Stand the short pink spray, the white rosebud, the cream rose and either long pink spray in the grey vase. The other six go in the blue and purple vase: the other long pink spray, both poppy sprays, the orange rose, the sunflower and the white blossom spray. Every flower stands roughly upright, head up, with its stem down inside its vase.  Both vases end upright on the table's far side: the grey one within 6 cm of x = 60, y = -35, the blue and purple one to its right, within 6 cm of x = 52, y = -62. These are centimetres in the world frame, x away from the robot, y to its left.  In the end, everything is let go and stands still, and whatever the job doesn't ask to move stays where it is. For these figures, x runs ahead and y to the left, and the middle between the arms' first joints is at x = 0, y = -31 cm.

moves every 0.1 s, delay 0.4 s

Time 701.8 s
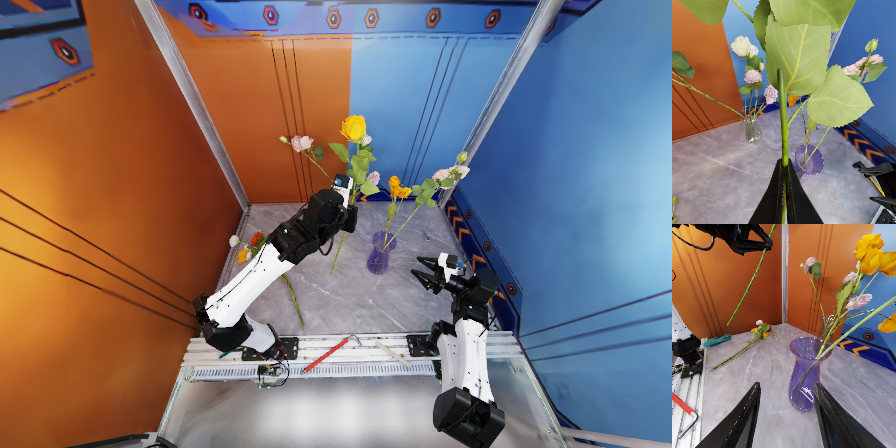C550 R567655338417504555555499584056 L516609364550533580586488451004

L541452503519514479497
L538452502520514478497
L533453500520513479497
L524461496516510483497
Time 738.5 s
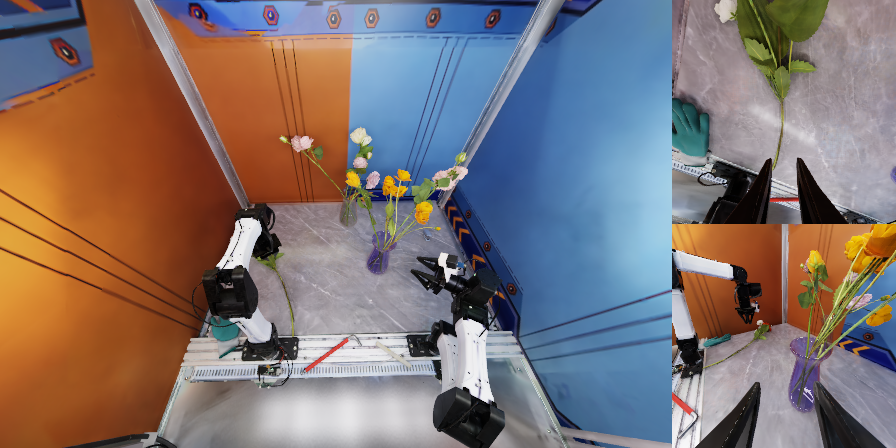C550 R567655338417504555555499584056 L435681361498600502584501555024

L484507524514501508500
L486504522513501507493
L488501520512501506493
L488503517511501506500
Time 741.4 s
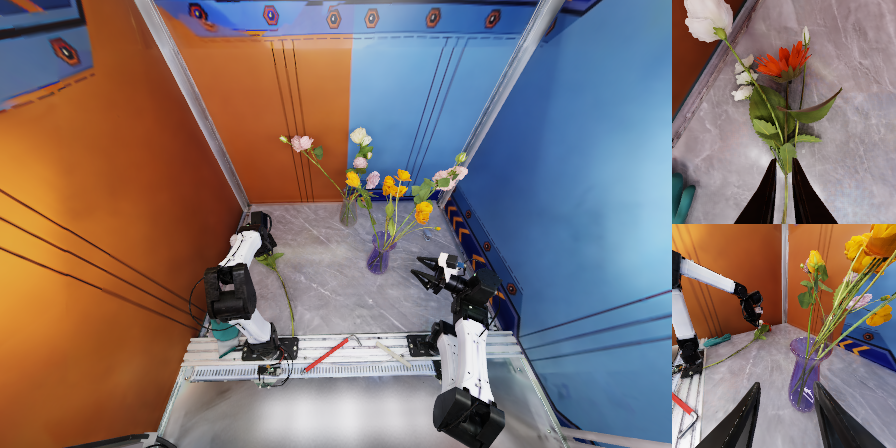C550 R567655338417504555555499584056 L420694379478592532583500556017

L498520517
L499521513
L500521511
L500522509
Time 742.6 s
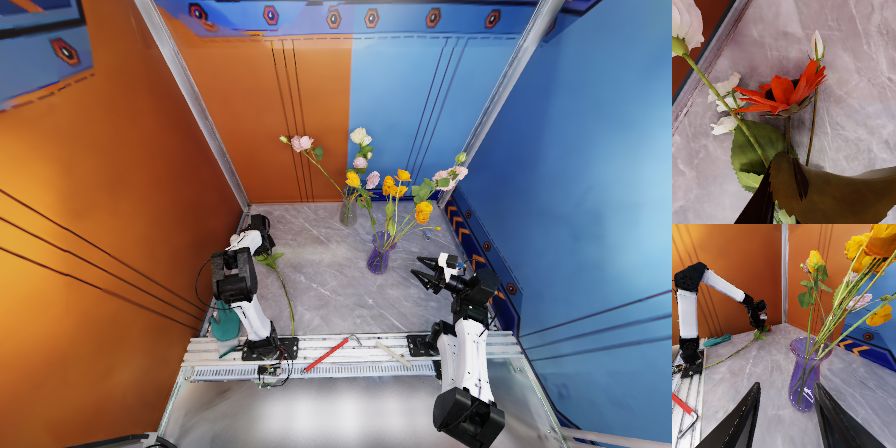C550 R567655338417504555555499584056 L414707388477591533583501555017

L504513501498501498500
L504513500498501498500
L504512500498501498500
L504512499497501498500
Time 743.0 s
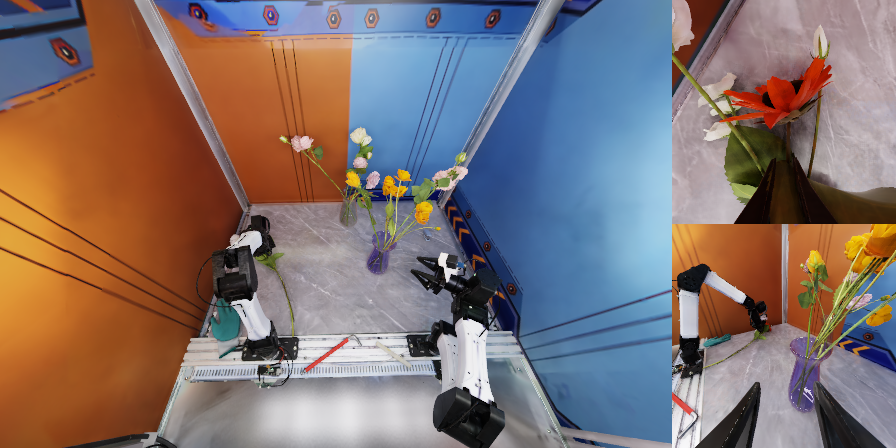C550 R567655338417504555555499584056 L414710389477591533584501555017

L504509499498501498500
L503505499
L502501499
L502501499
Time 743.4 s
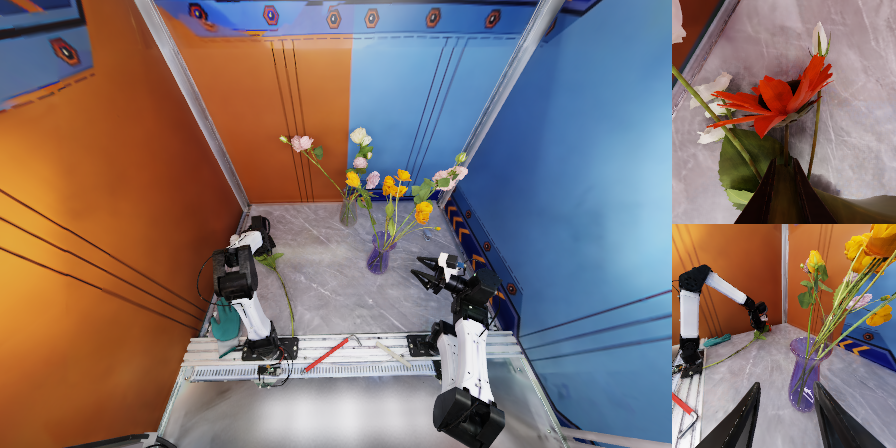C550 R567655338417504555555499584056 L414711389477592533584501555016

hold
hold
L501500499499500500484
L500500499499500500484
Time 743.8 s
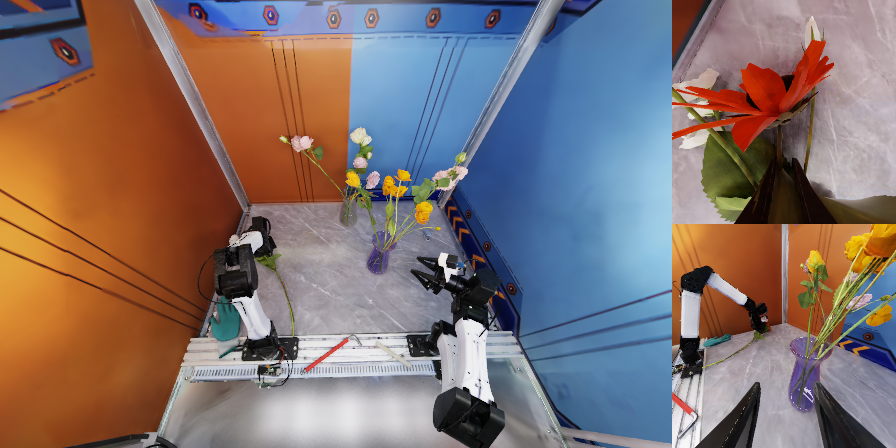C550 R567655338417504555555499584056 L414713389479592532584500554016

hold
hold
hold
hold
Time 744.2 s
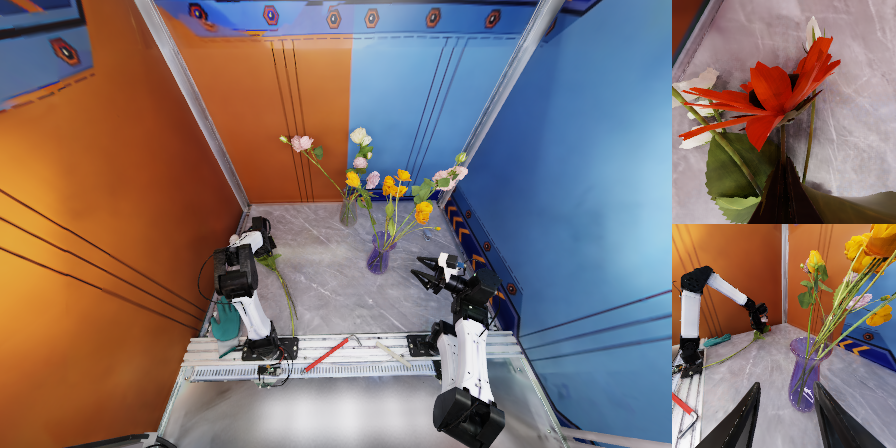C550 R567655338417504555555499584056 L414713389479592532584500554004

hold
hold
hold
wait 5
L500488501502500501498
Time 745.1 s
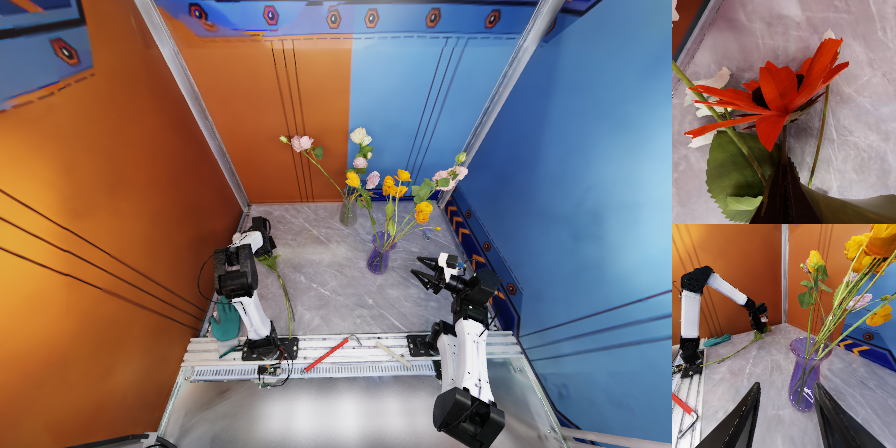C550 R567655338417504555555499584056 L414713389479592532584500554003

L500476501
L500461500504500502498
L500446501507500503498
L501426502513499506498
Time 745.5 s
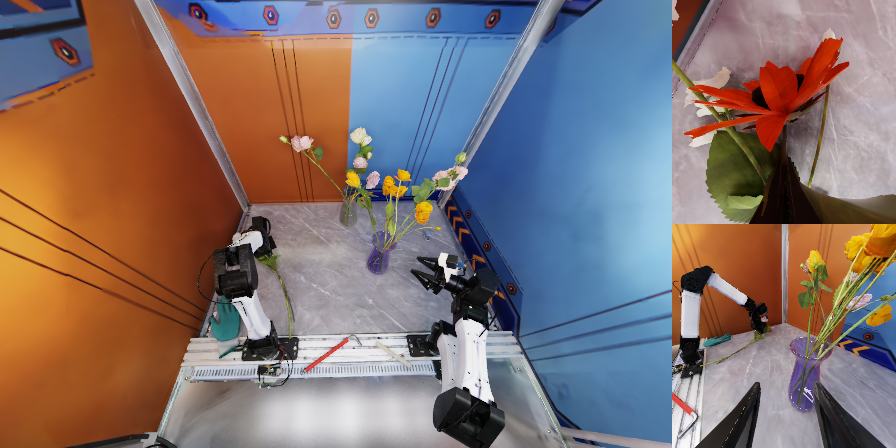C550 R567655338417504555555499584056 L414713389479593532584501554003

L501410504517499508498
L500426505515499508498
L500427502515499508498
L499429498514498508498
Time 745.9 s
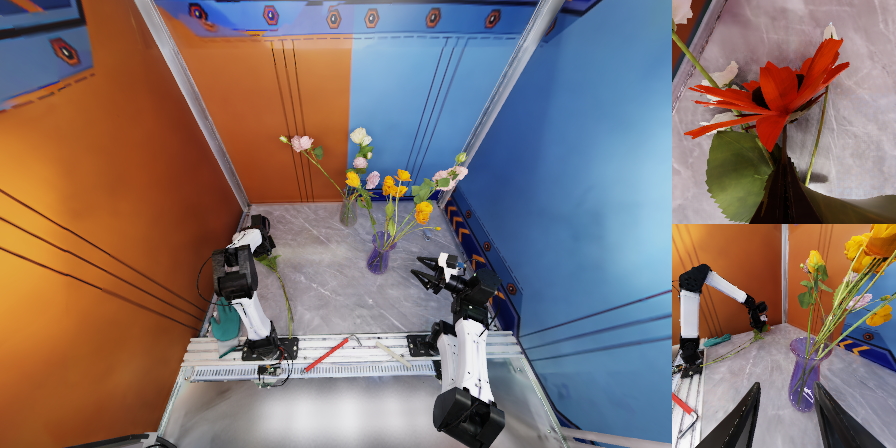C550 R567655338417504555555499584056 L415708387479594528584502554003

L499443498511498507498
L497453501511497506498
L495468503509497504498
L495479502507497503498
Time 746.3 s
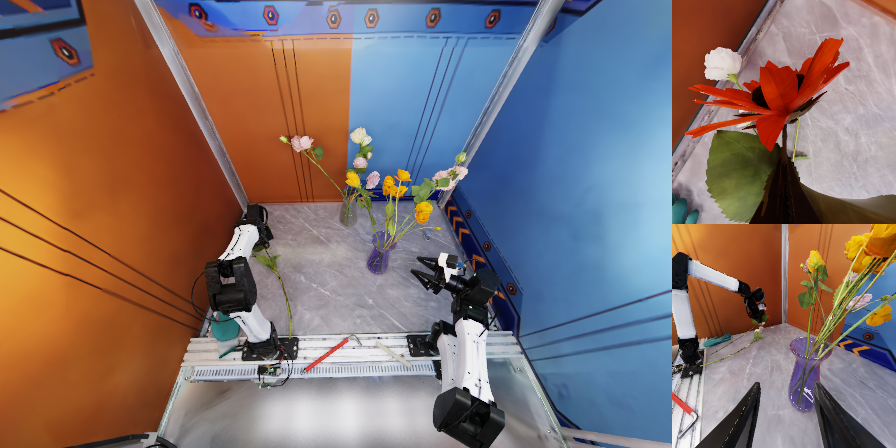C550 R567655338417504555555499584056 L416689387475589538585501553003

L496480504508497503498
L495479506509497503498
L496479506509498502498
L497482506508499502498
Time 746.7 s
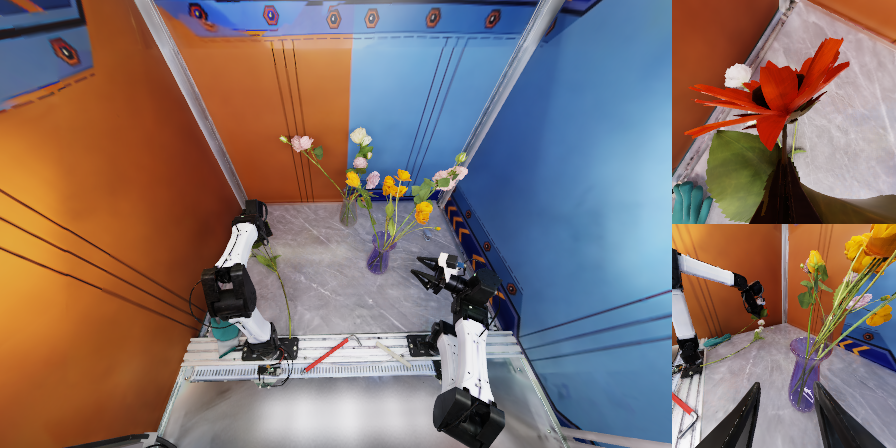C550 R567655338417504555555499584056 L417681386473587541585502552003

L498488506506499501498
L499495504
L500500503
hold
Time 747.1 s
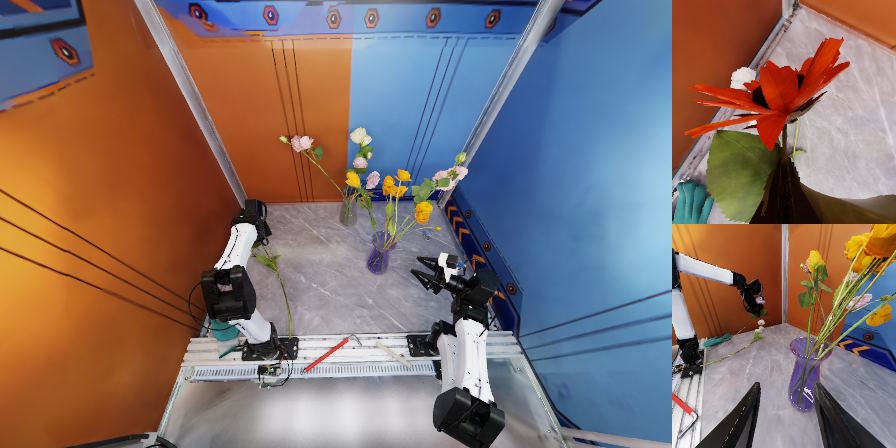C550 R567655338417504555555499584056 L416678386470585543584502554003

hold
L501502500
L501502500
L501502500
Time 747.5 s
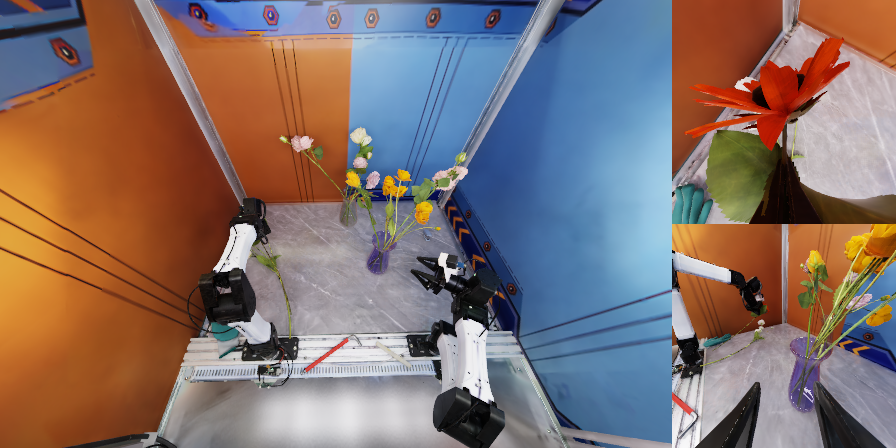C550 R567655338417504555555499584056 L416675387469583546584500555003

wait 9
L516485497503506501498
L532468494507512502498
L545452491511516502498
L548440487514518503498
L546439486515518503498
L545443487513519503498
L546448487512519503498
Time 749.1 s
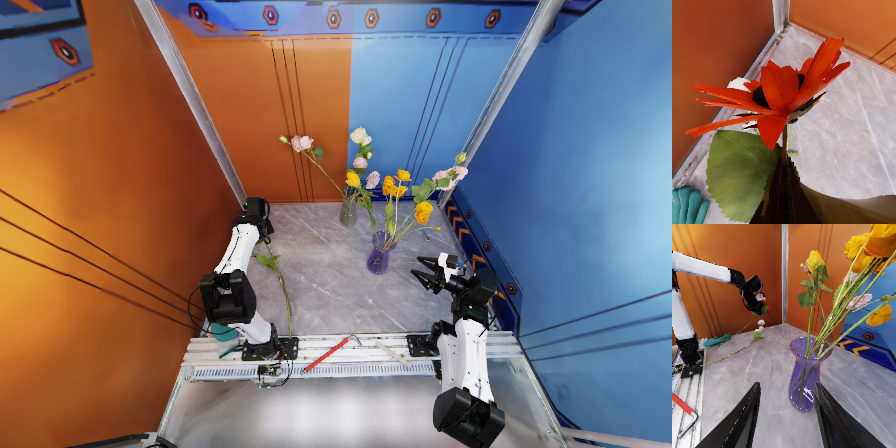C550 R567655338417504555555499584056 L422672388472582550587500549003

L546449487512519503498
L546448486512519504498
L545446486513518504498
L544445486513518504498
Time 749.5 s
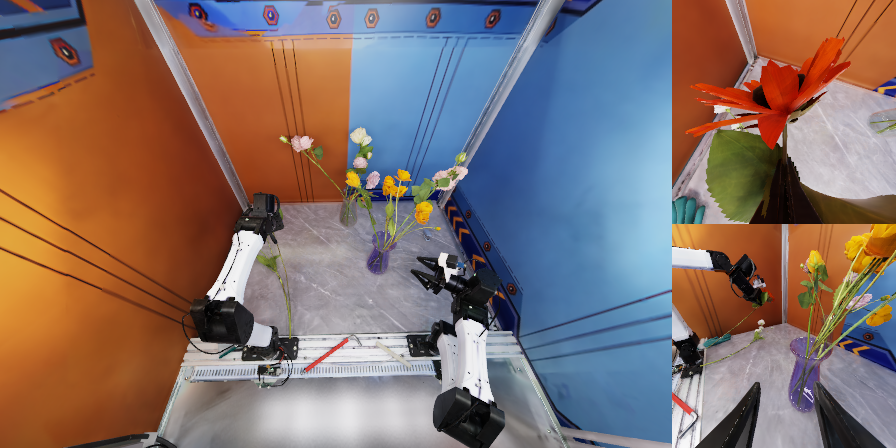C550 R567655338417504555555499584056 L438653385481571568595495531003

L542446485513517504498
L540446484514516503498
L539445484515515502498
L537444483515515499498
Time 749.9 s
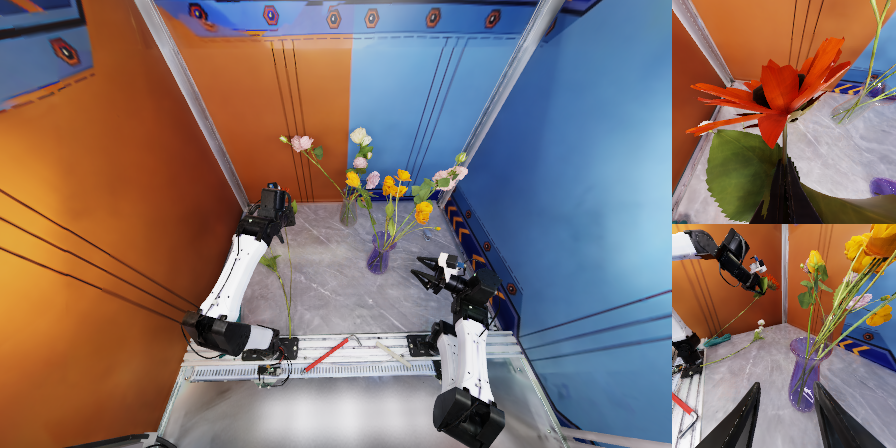C550 R567655338417504555555499584056 L455636383496561579599494510003

L536443483516514498498
L536443484517513495498
L538445484517513494498
L537444486517513491498
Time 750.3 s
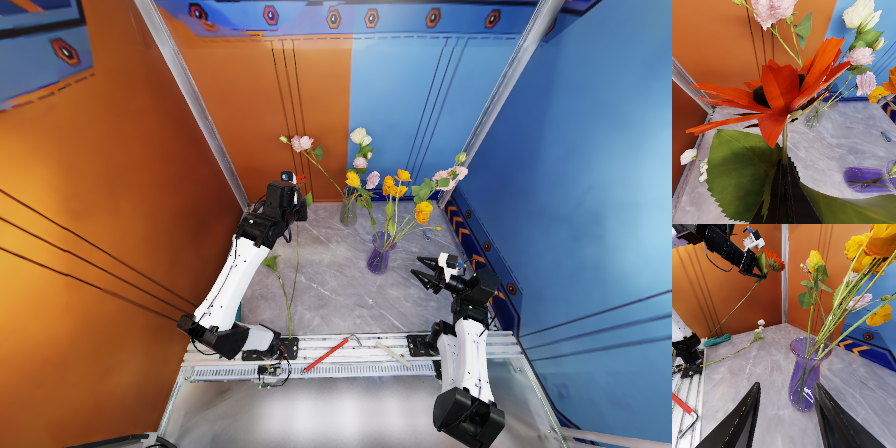C550 R567655338417504555555499584056 L471619379511548587599495490003

L536441486518512489498
L535439485519512487498
L536438483519512486498
L535436483520512485498
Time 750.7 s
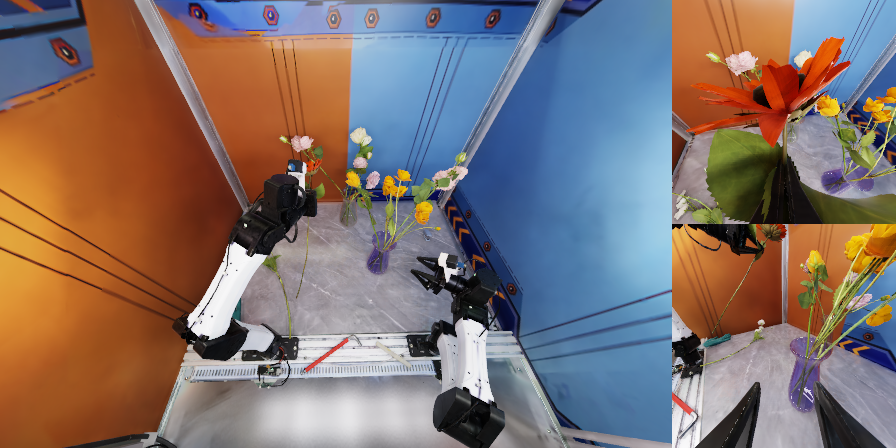C550 R567655338417504555555499584056 L484601372528532591596492474003

L535435483520512485498
L536437484520512484498
L538439485520512485498
L541452491518512487498
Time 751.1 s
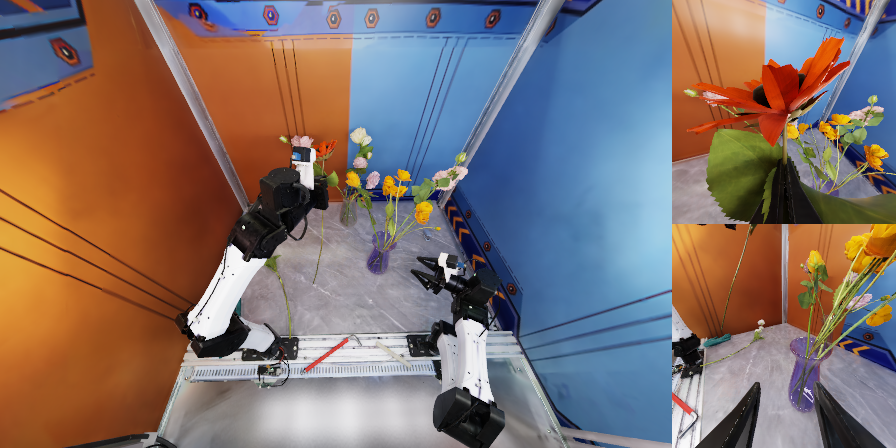C550 R567655338417504555555499584056 L496583367542512590590486459003

L543463496517512489498
L541473500515511491498
L542482503514512492498
L542486505514512493498
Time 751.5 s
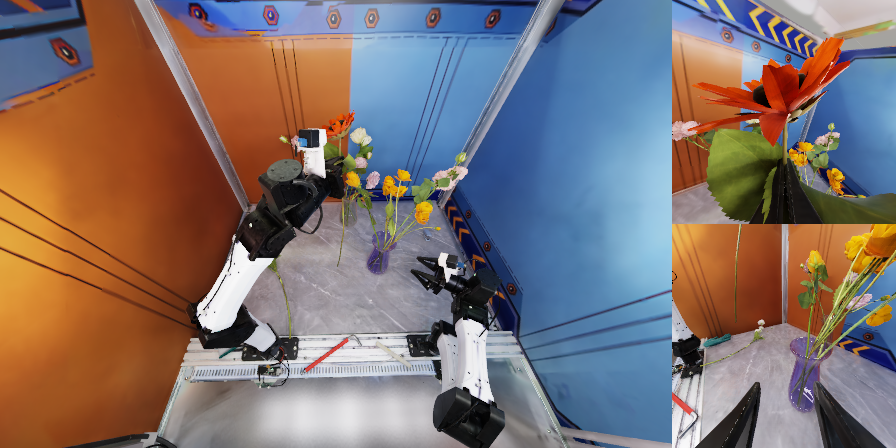C550 R567655338417504555555499584056 L508565362553489584582481446003

L541489505513512493498
L533492503511510495498
L530496503509509496498
L525495501509508497498
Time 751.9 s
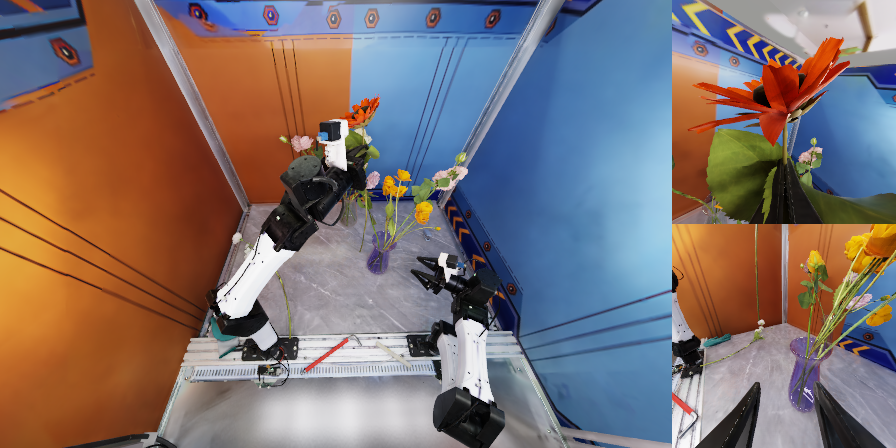C550 R567655338417504555555499584056 L522560364560476577574480436003

L521493500509507496498
L518493499508507497498
L516494499507506497498
L513494499506505498498
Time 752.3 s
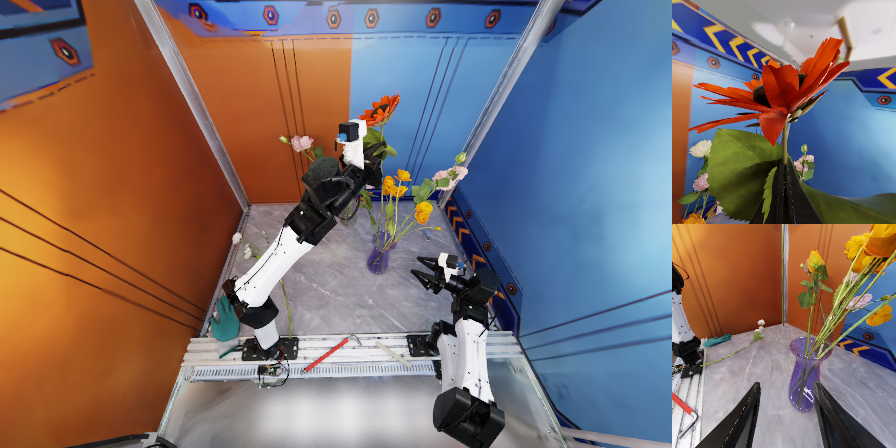C550 R567655338417504555555499584056 L532561367564468570568482429003

L512495499506505498498
L512497499505504499498
L512499499505504499498
L513500500505504499498
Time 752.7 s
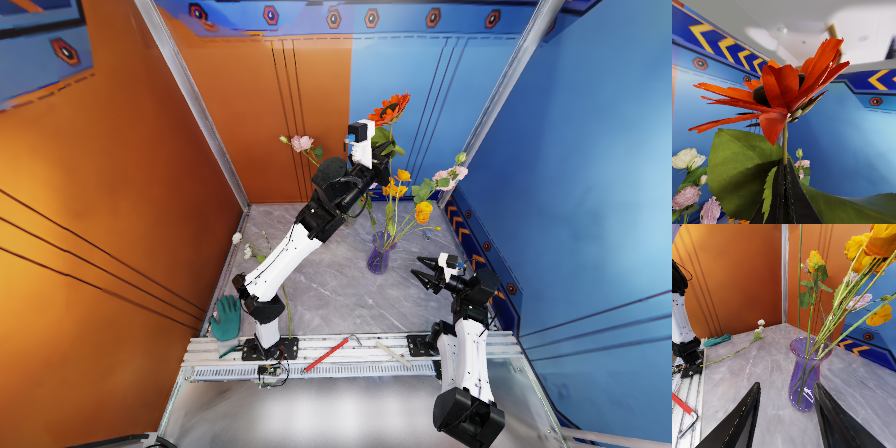C550 R567655338417504555555499584056 L537560368566464565564483425003

L510500499504504499498
L507499499504503500498
L505498498503503500498
L503498497503502500498
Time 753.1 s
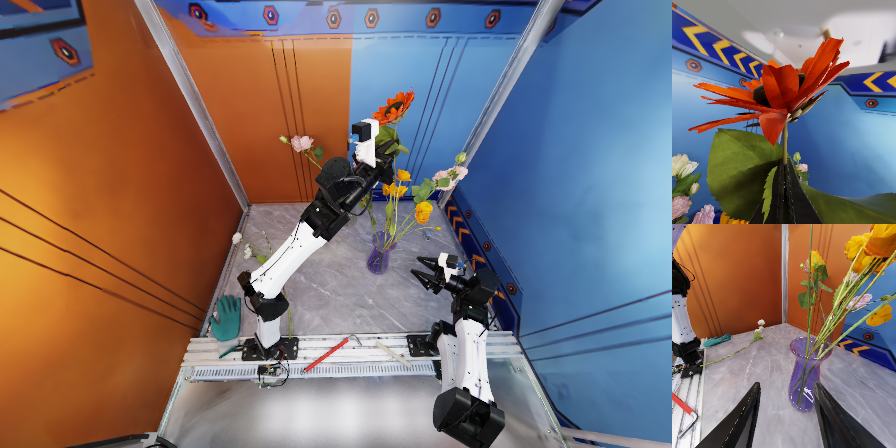C550 R567655338417504555555499584056 L540560369567461563562484424003

L503499498503502500498
L504500499
L504502499
L504503500
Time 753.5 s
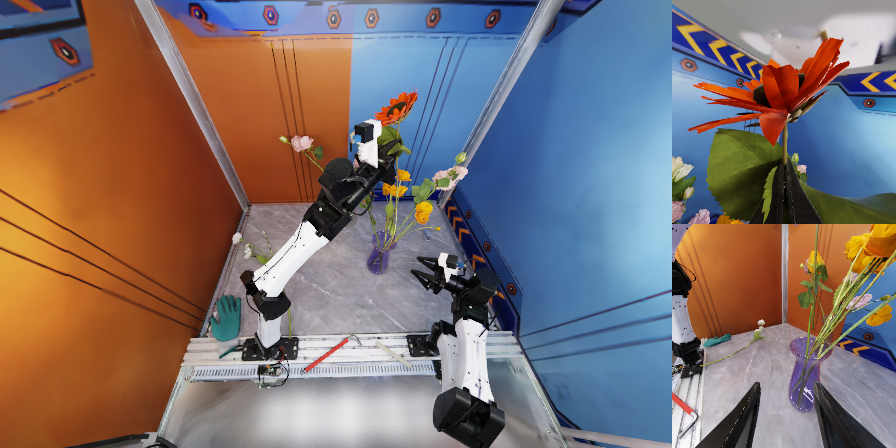C550 R567655338417504555555499584056 L541560369568460562561485422003

L504504502
L504506503
L503506503
L502505502
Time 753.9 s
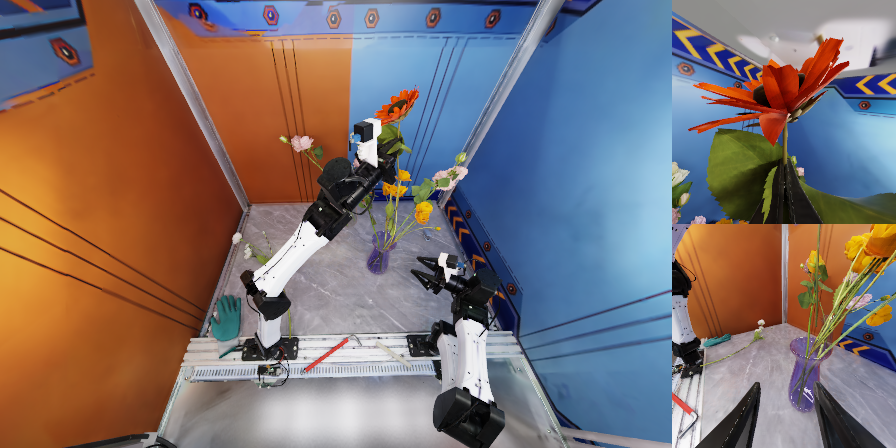C550 R567655338417504555555499584056 L541558368568458559560486421003

L501502502
L500500500
hold
hold
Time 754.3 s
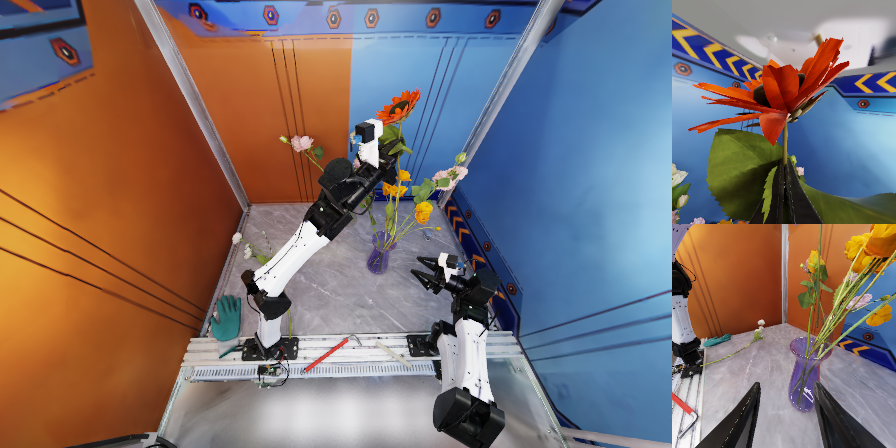C550 R567655338417504555555499584056 L542559368569458559560487421003

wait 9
L498499500
L504508506498500502498
L509518513495500504498
L515528518493500505498
L519535523492500506498
L519539525491500507498
L518540527491500507498
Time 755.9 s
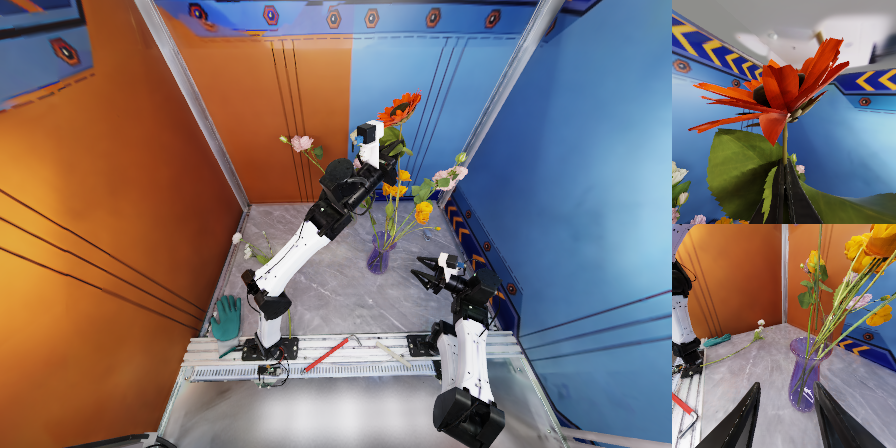C550 R567655338417504555555499584056 L543561369570460559560487421003

L512544524492500506498
L507546520493500504498
L503537513495500502498
L495527504497501498498
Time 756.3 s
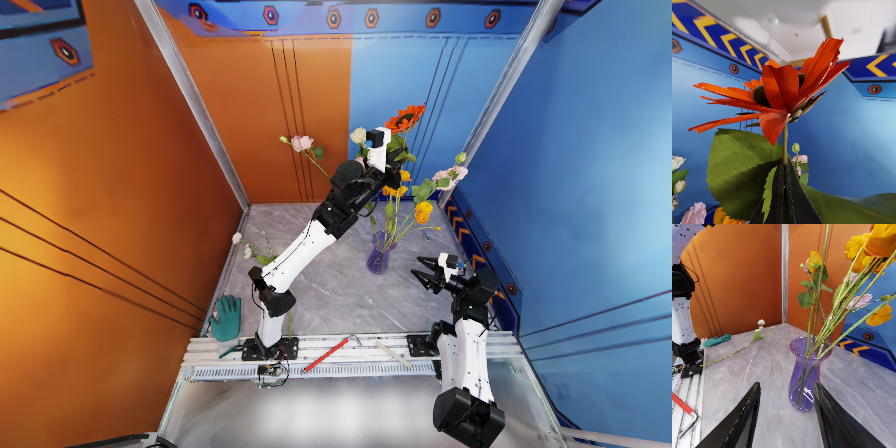C550 R567655338417504555555499584056 L548569374572468562561486422003

L486512496501501493498
L482503493503500491498
L481503494504500490498
L482505495504500490498
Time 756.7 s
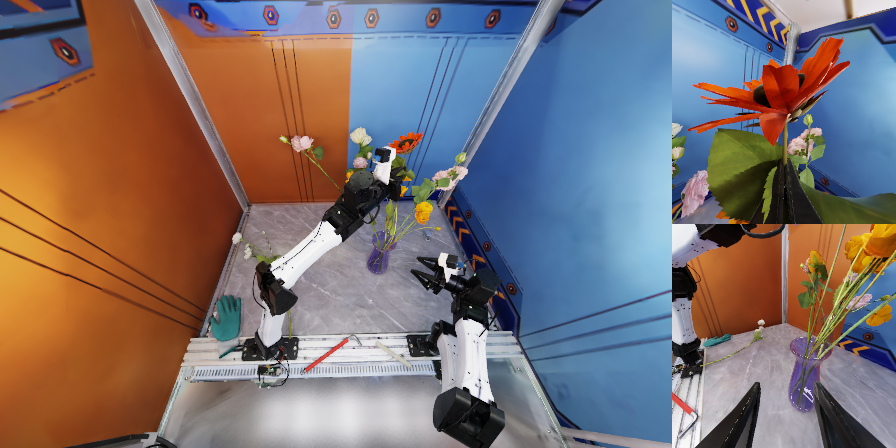C550 R567655338417504555555499584056 L554590382574483565563484424003

L483506496504500491498
L484509497503500491498
L484508497504500491498
L483507496503500491498
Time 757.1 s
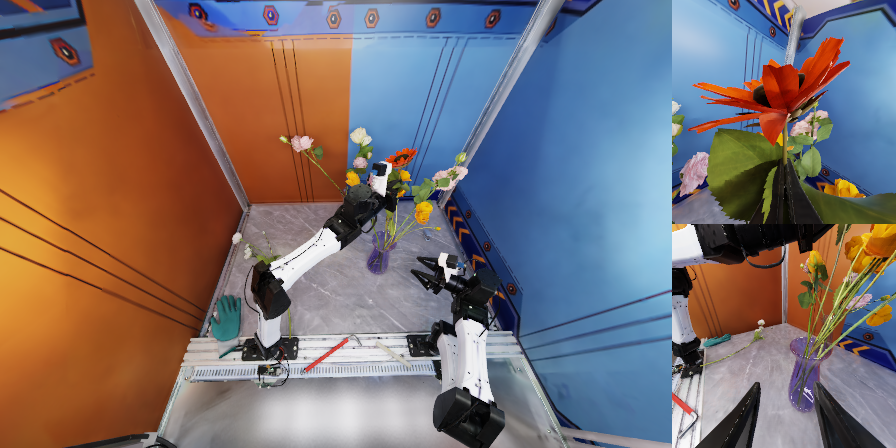C550 R567655338417504555555499584056 L553602382574485566563481425003

L484495496504500491498
L485490495504500491498
L485487494505500492498
L486492495504500493498
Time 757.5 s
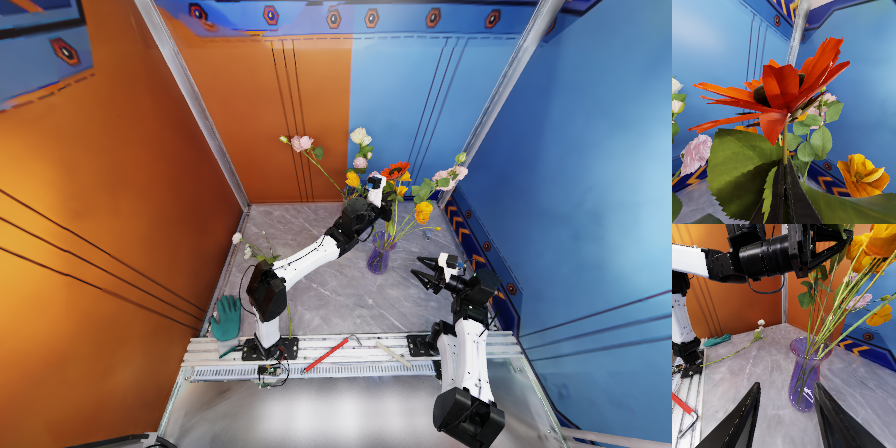C550 R567655338417504555555499584056 L552614383573486566563479425003

L487494496503500494498
L487493496503500494498
L487492497503500494498
L488492497503500494498
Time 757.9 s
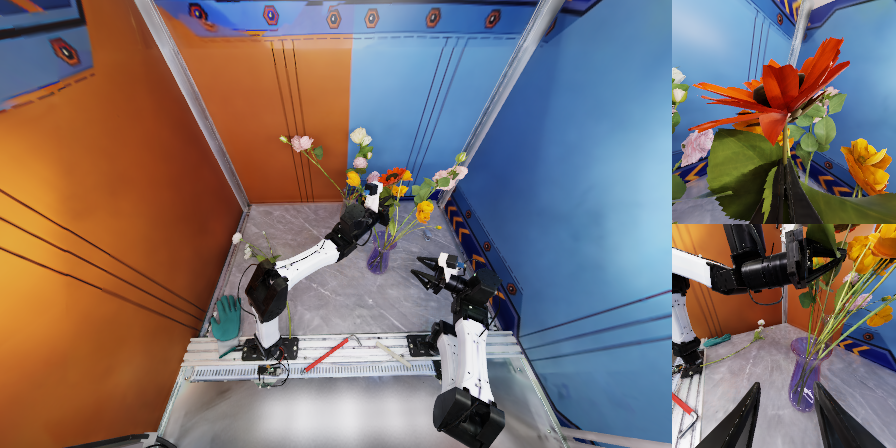C550 R567655338417504555555499584056 L551619382573484566563478426003

L488492497503500494498
L488492497503500494498
L489491497503500495498
L489488497503500495498
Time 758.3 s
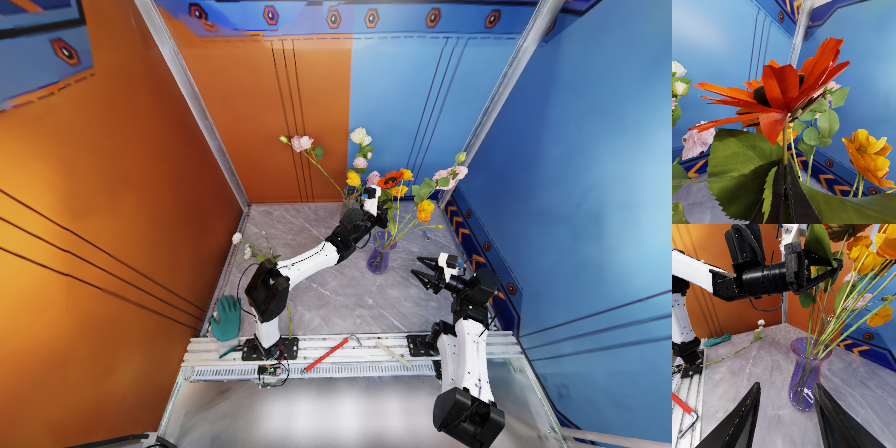C550 R567655338417504555555499584056 L550622383573483567563477426003

L489487497502500495498
L489487497502500495498
L490487497503500496498
L490487497503500496498
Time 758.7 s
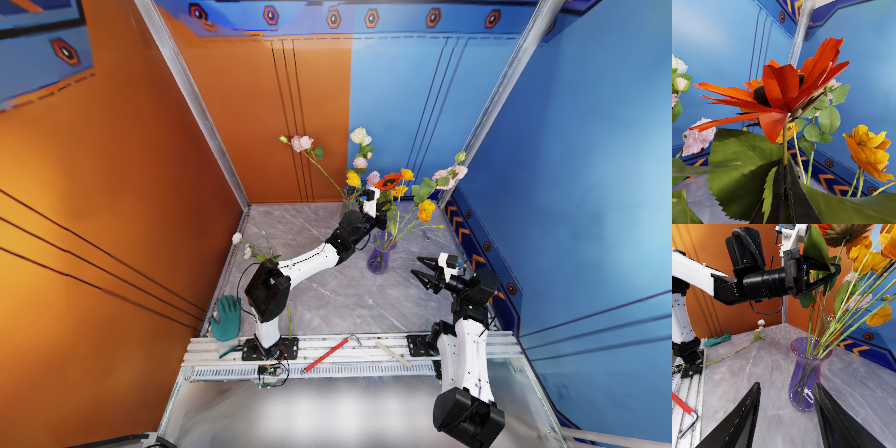C550 R567655338417504555555499584056 L550624382573483567563477426003

L491487497502500496498
L493488497502500497498
L496492497
L499498498
L501503500
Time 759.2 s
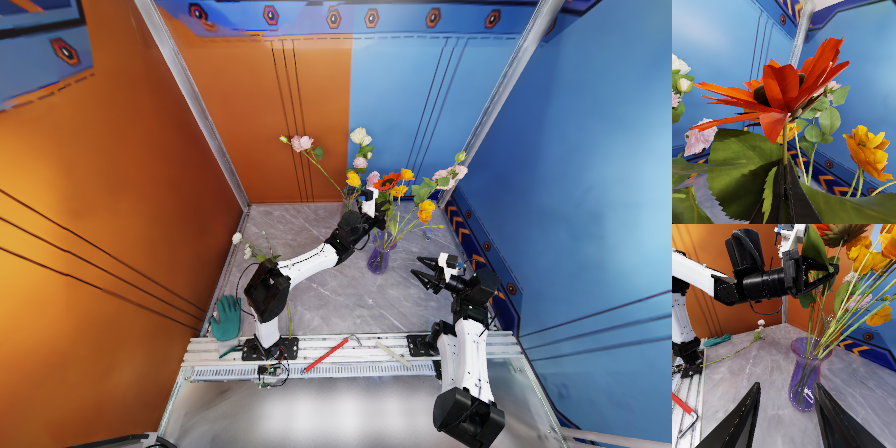C550 R567655338417504555555499584056 L548623382572481567562476426003

L502505501
L502505501
L502505501
L502505501
